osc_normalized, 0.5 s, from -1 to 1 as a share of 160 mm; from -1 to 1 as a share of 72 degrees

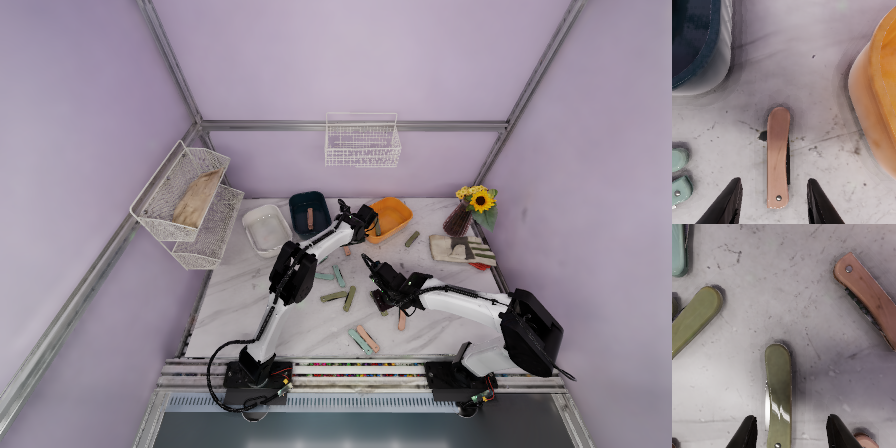R 226 -90 57, 35 13 -93, 41 -91 3, 42. L 461 29 77, 51 12 -85, 24 -97 1, 41. Camera -120 68 885, 63 0 -78, 0 -100 0

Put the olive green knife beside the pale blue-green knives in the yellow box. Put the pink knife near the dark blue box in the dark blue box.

[-0.008, 0.006, 0.001, 0.002, -0.004, 0.004, 0.13, -0.001, -0.002, -0.003, 0.001, 0.002, 0.001, 0.13]
